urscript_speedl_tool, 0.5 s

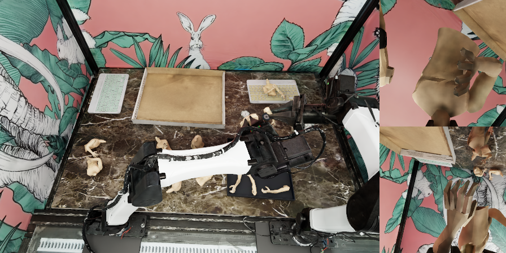R 260 581 417, -82 45 34, -27 21 -94, 12. L 174 558 373, -3 33 94, -78 59 -23, 14. Camera 831, -1 84 54, 100 1 0

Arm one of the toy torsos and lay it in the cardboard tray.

speedl(in_tool([-0.001, 0.000, 0.000, 0.00, 0.01, 0.00]), a=5) # right
rq_move(255) # right
speedl(in_tool([0.000, 0.000, 0.001, 0.00, 0.00, 0.00]), a=5) # left
rq_move(255) # left
